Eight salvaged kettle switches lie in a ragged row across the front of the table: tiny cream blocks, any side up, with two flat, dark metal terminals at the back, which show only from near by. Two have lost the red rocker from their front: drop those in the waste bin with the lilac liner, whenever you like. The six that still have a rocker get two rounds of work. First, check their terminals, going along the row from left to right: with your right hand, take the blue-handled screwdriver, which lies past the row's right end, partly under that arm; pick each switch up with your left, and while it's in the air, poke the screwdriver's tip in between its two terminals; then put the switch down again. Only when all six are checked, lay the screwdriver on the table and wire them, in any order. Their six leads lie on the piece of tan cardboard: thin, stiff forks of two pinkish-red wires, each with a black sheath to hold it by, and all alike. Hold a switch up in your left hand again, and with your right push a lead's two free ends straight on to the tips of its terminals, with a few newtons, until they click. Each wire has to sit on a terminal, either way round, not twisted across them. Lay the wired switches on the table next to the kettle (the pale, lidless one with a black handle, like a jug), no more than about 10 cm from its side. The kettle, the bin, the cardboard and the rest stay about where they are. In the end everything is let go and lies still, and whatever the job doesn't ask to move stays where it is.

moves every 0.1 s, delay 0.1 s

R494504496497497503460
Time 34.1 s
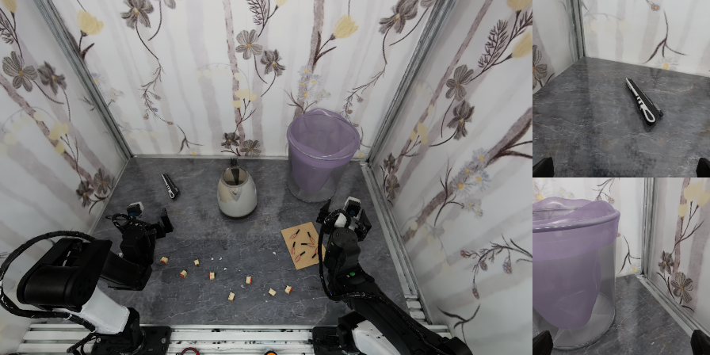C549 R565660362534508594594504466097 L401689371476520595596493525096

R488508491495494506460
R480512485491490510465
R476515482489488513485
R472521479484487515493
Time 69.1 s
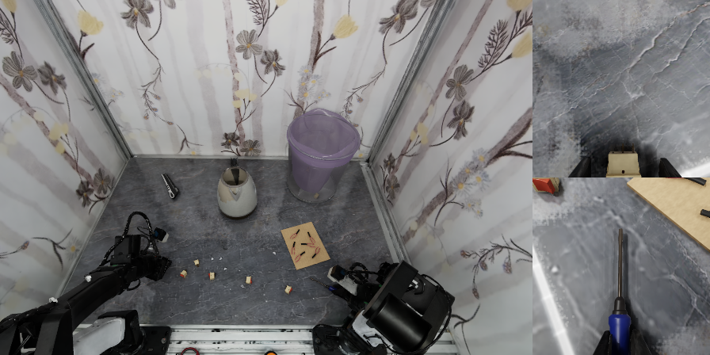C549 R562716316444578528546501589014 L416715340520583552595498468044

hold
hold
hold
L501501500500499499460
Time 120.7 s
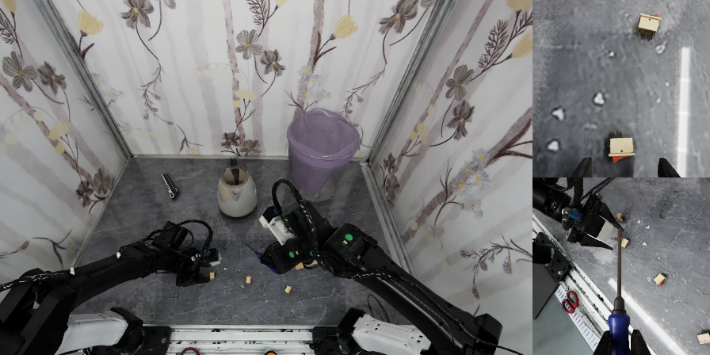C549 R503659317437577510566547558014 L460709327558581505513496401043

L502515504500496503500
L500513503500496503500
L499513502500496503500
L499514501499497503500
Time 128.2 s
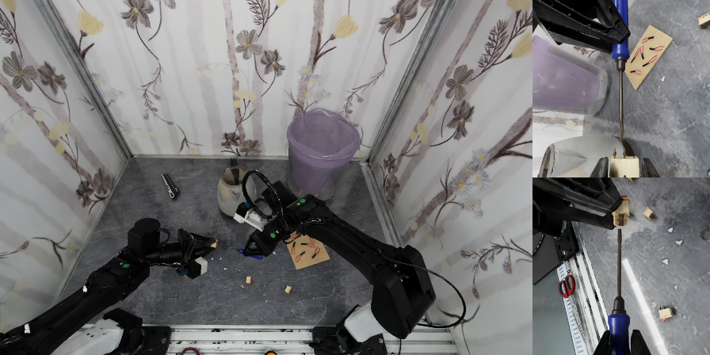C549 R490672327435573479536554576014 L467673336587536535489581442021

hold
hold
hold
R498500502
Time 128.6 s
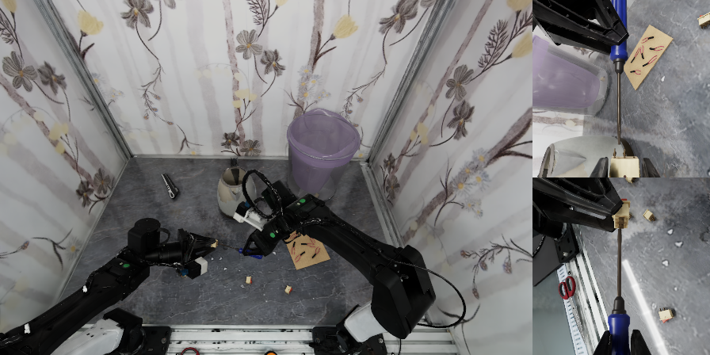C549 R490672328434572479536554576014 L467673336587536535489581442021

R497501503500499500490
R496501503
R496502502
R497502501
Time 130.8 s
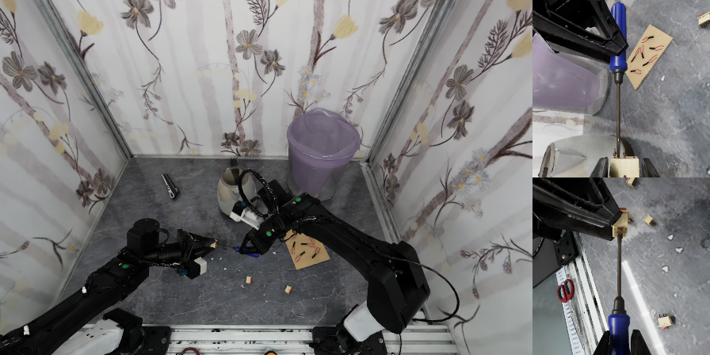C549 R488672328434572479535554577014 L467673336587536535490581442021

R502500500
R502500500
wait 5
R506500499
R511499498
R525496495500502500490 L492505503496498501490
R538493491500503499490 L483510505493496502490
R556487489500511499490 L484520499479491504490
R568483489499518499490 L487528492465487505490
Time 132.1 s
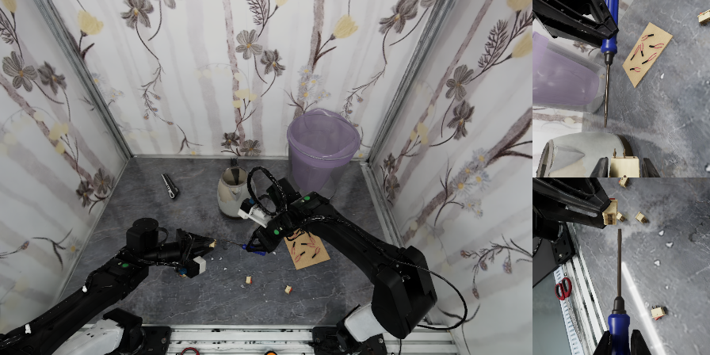C549 R500668330432572487541553574014 L464677336585540535491575435021

R575483490497525499490 L493532486455484508490
R575483491496529499490 L494532487450480510490
R573486491494532499490 L493533488450477514490
R571488490493535499490 L490536487450475518490
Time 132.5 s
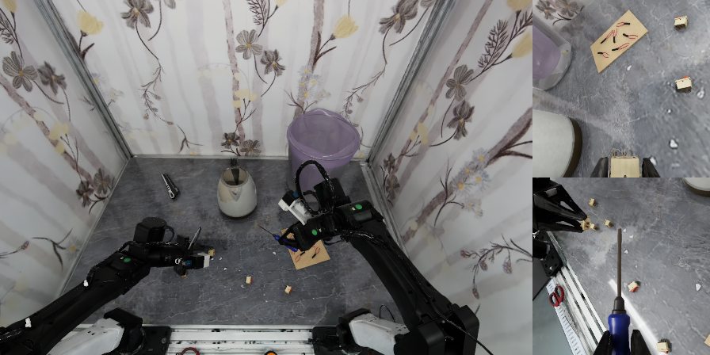C549 R524659333431571515564551557014 L465686333576561523497539408021

R561492489492532500490 L489538486453474521490
R550495488491529500490 L488538487456473523490
R528501489491517501490 L487539490469479518490
R511503490493508501490 L487539493482485513490
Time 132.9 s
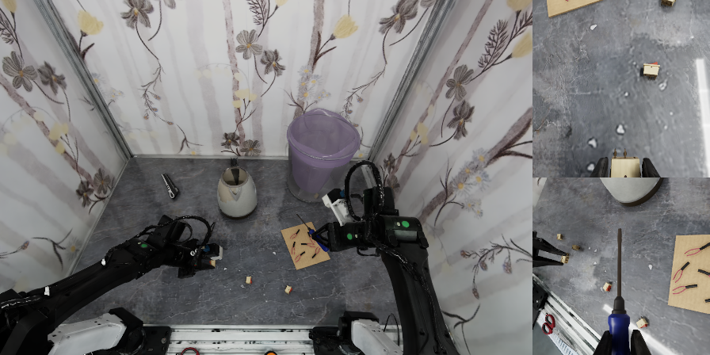C549 R540656333438572532578552535014 L464697330562578509510503401021

R501503492495502501490 L488535496492491508490
R499502493497501501490 L491535497496495505490
R499501494 L494530500498497503490
R499501494 L496524503500497502490
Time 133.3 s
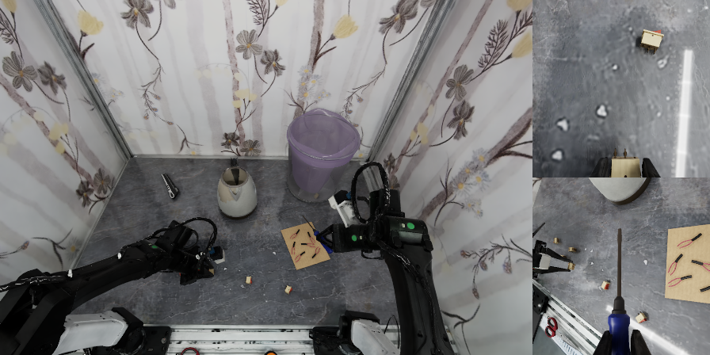C549 R540656332438572531578553533014 L462709328557582506516496401021

R499501495 L497519504501498502490
R499501496 L496517503501498502490
R499502498 L496512502
L495508501
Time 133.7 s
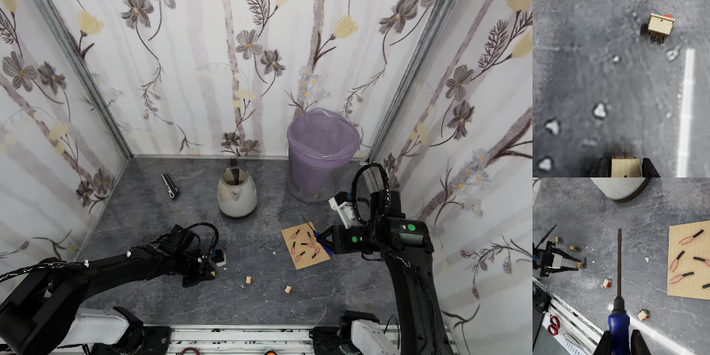C549 R540656331438572531578554532014 L462713328557582507517496401021

L495504501
R500502500 L495505499499498503490
L494505498499498503490
R500502500 L494506498499498503490
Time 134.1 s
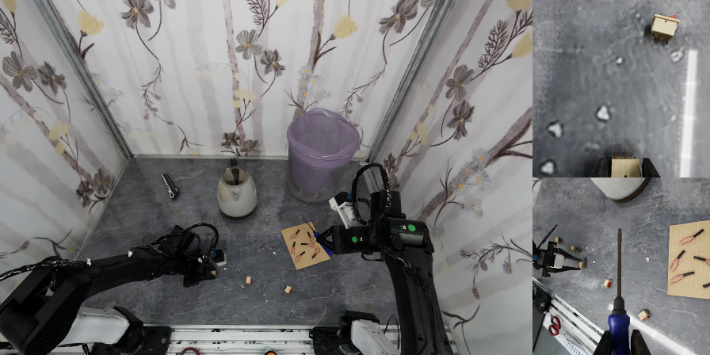C549 R540656330438572530578554532014 L462713329557582508518498402021

L494505497499499503490
L496503498
L497502499
L498501498
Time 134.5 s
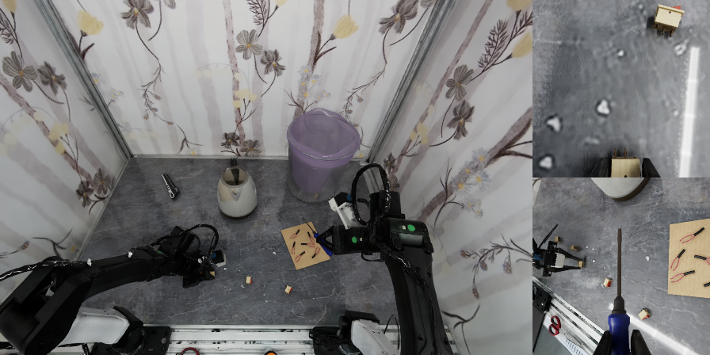C549 R540656330438572530578554531014 L462713329556583509518498402021

L498501498
L499501498
L499501498
hold
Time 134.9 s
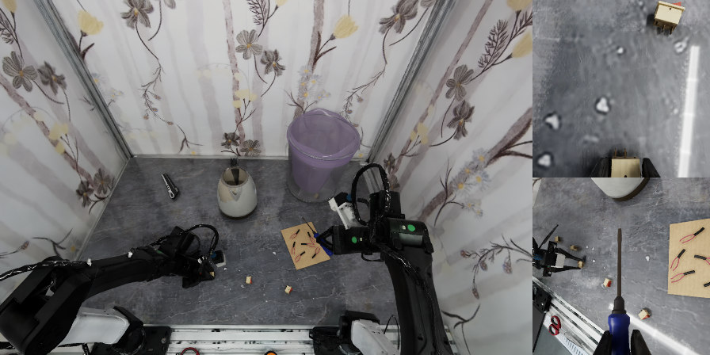C549 R540657330438572530578554531014 L461714328555583508518497402021

hold
L500500500499500500519
L500500500500500500519
L500500500500500500517
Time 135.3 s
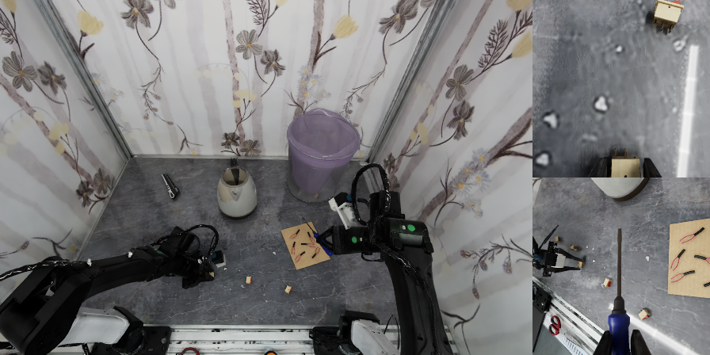C549 R540657330438572530578554531014 L461714328555583508518497402038

hold
hold
hold
L498489501
L495479501
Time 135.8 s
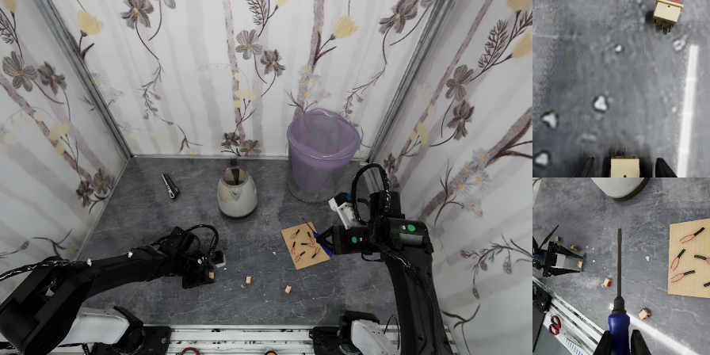C549 R540657330438572530578554531014 L461714328555583507518497402039

L504466499499502503500
L514456501498505507500
L526462501497509514500
L530474495494511520500
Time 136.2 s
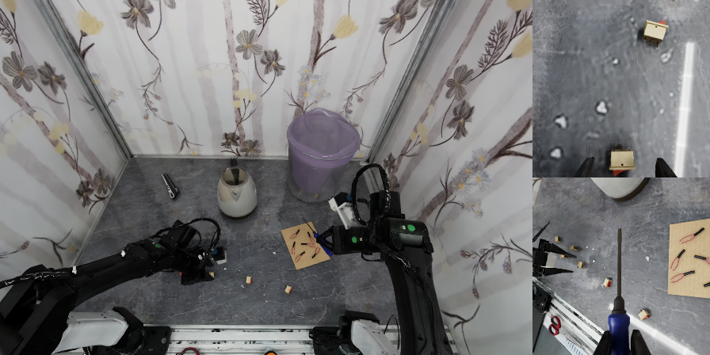C549 R540656330438572530578554532014 L468701329550587503510498401039

L529491492493510525500
L526497492495509528500
L525497495498508528500
L526495497501508527500
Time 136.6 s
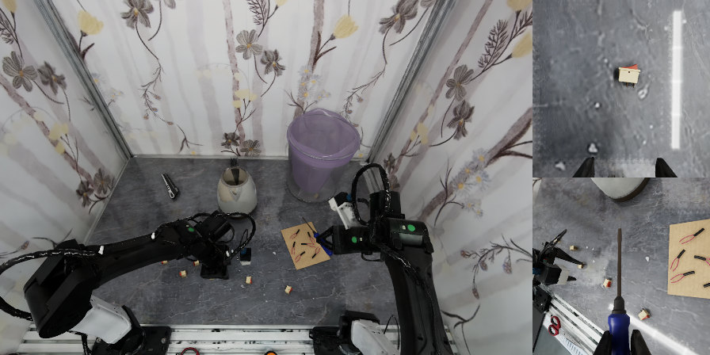C549 R540656331438572530578554532014 L481700326527596493496494400039

L524497498503507526500
L523500498505507526500
L515507498504504521500
L509513499504502516500
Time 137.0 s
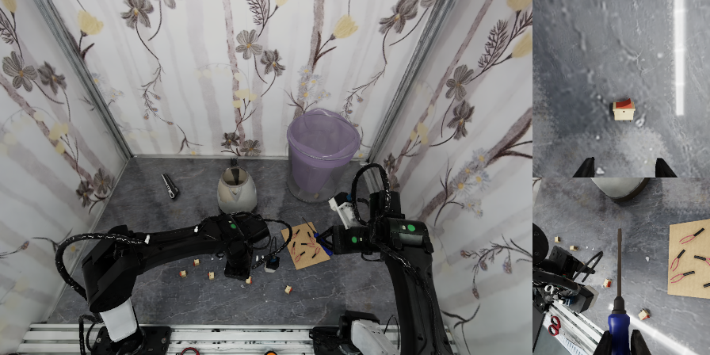C549 R540656331438572530578554532014 L492702325506600495487496401039

L498510501502499511500
L496503503502498507500
L497497504502498504500
L499494504502499502500
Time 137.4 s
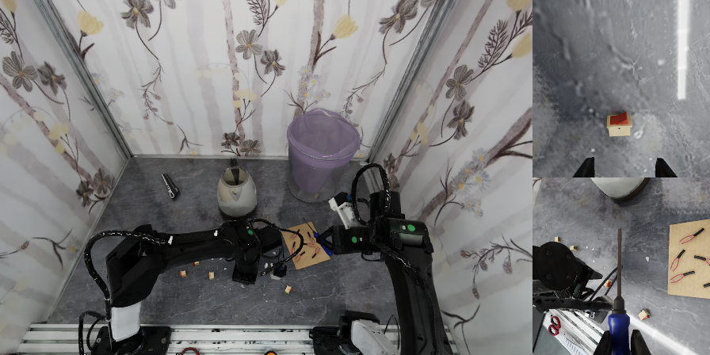C549 R540656331438572530578554532014 L492705324499600496487496401039

L500495504
L500495503
L501496502
hold
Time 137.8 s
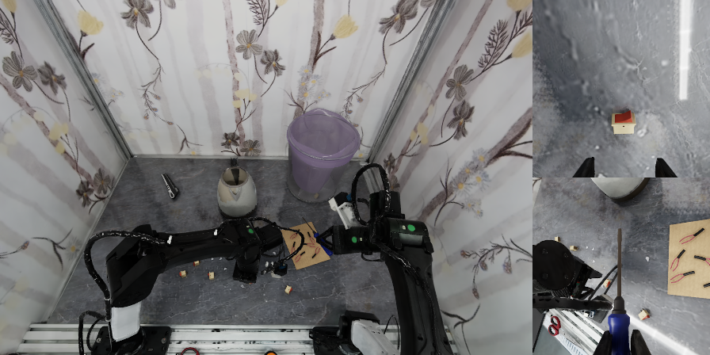C549 R540656331438572530578554532014 L492704325499600497488497401039

hold
L499502500
hold
hold
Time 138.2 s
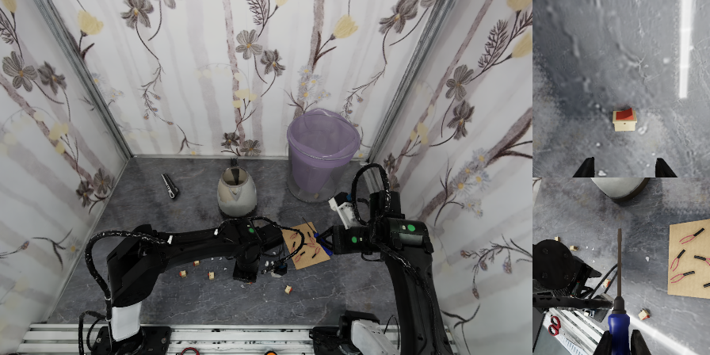C549 R540656331438572530578554532014 L492704325498600497488496401039

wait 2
L501510500500499499500
L502518500
L500520499
L498523498499498501500
L498522498
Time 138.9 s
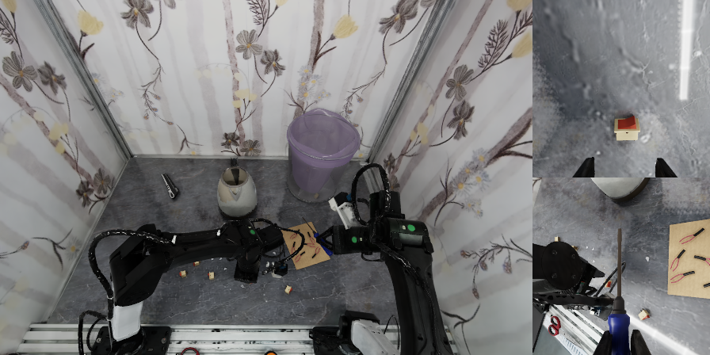C549 R540656331438572530578554532014 L492708326498600496489496401039

L499520498
L498519498
L497517498
L497514498
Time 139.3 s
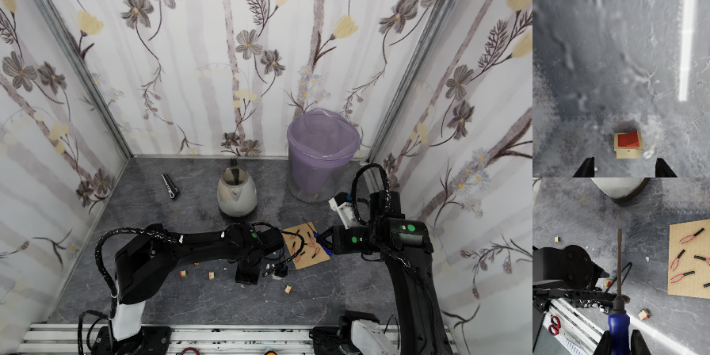C549 R540656331438572530578554532014 L493712326498600496490496401039

L497513497
L497514497
L496516497
L495514497
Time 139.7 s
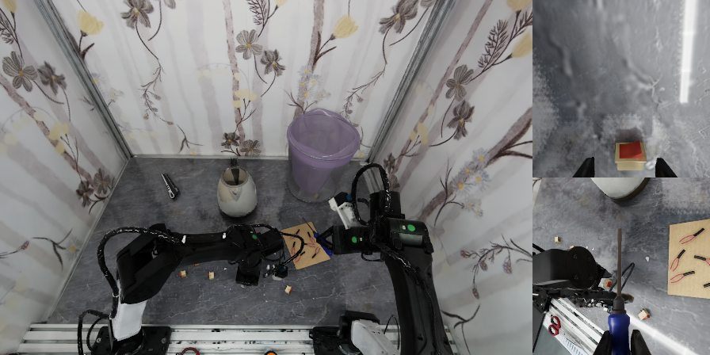C549 R540656331438572530578554532014 L493714326499600497490497401039

L495510497
L496507497
L496506497
L495507497
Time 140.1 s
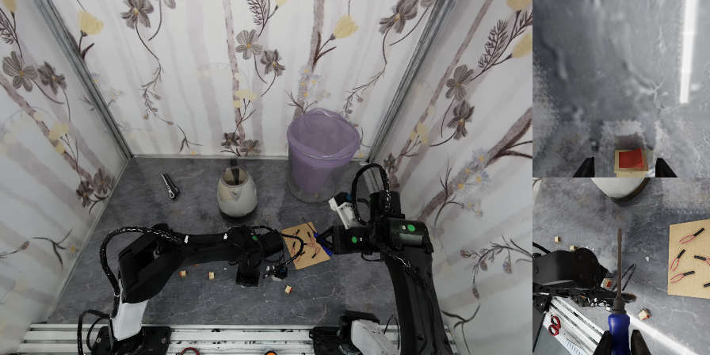C549 R540656331438572530578554532014 L493715326499600497490496401039

L495507497
L496505497500500501461
L498502499500500500461
L500501500500500500481
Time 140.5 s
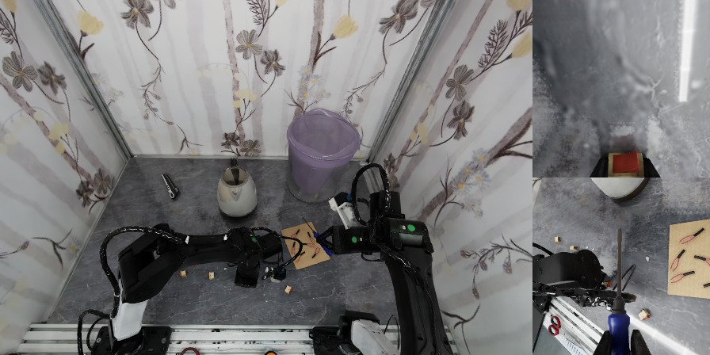C549 R540656331438572530578554532014 L492716325498600496491496401021

L500501500500500500480
L500501500500500500480
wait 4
L500499500500486500490
L500498500500472499490
L499497501500454500490
L497496502500442500490
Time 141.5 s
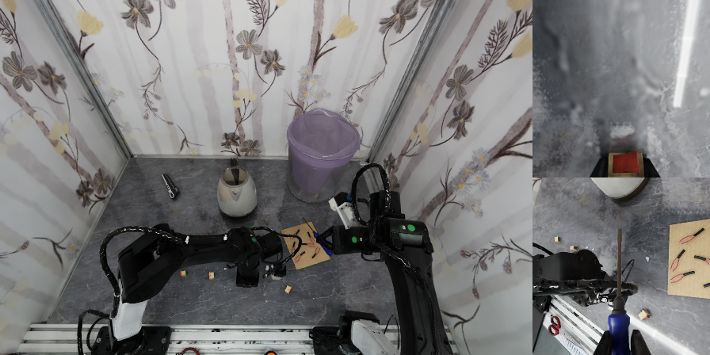C549 R540656331438572530578554532014 L491716325499600497517497402021

L497496501500434500490
L497496500499431500490
L498496500499429500490
L498495500499428500490
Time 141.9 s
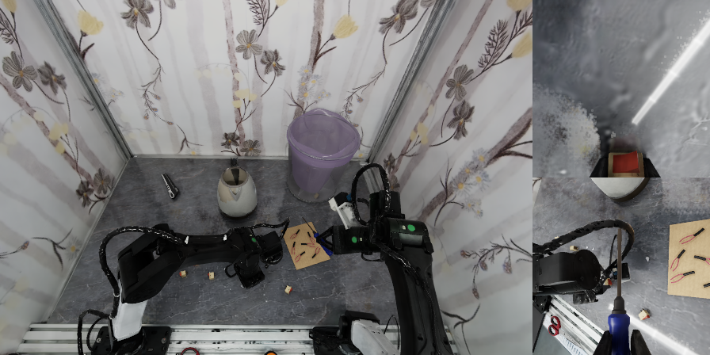C549 R540656331438572530578554532014 L490716325500600497567498425021

L498496500499427500490
L497496500499427500490
L497496500499427500490
L497496500499427500490
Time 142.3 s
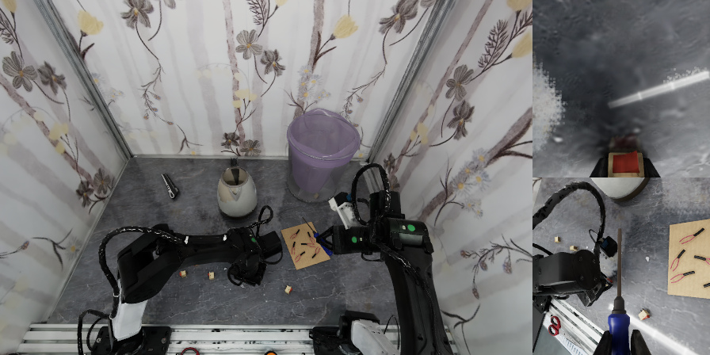C549 R540656331438572530578554532014 L490716324502600498599498484021

L496497500499427500490
L496498500499427501490
L496499500499433501490
L495500500499439501490
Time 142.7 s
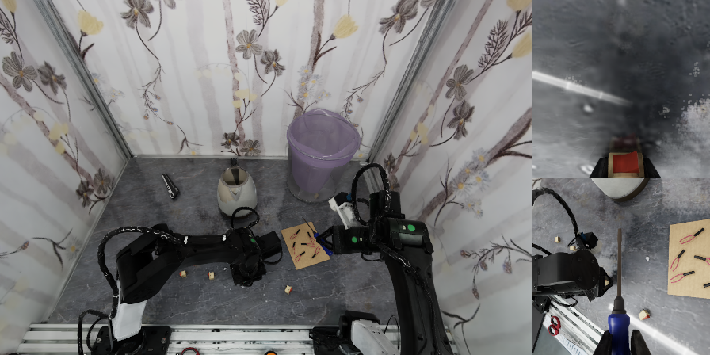C549 R540656331438572530578554532014 L490716323502600500587498550021

L495500500499458501490
L494500500499474502490
L494500500499486502490
L494500499499492502490
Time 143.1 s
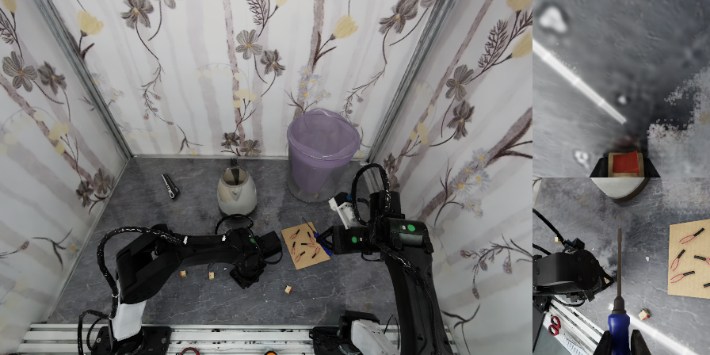C549 R540656331438572530578554532014 L491716323503600501566498575021

L494500499499495502490
L494500499499497502490
L494500499499498502490
L494500499
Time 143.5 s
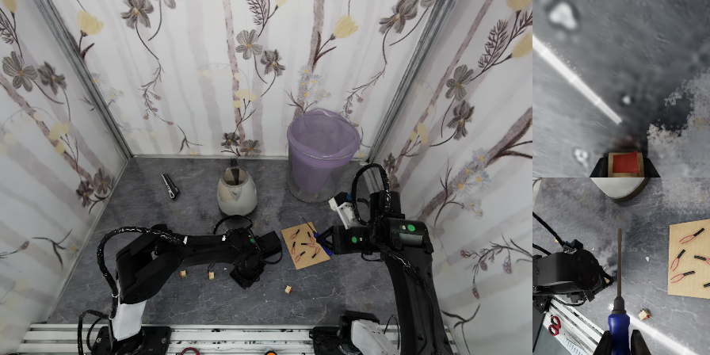C549 R540656331438572530578554532014 L491716323503600501563498577021

L493500499499499502523
L494500499499499502523
L495500500499499501519
L499497502
